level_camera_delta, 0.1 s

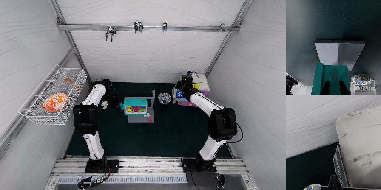R 317 637 661, 16 45 88, 94 19 -27, 0. L -167 721 487, 42 91 -1, -1 2 100, 10. Camera 865, 1 76 64, 100 -1 0

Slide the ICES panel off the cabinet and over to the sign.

R510463505513508505500 L500500500500500500490
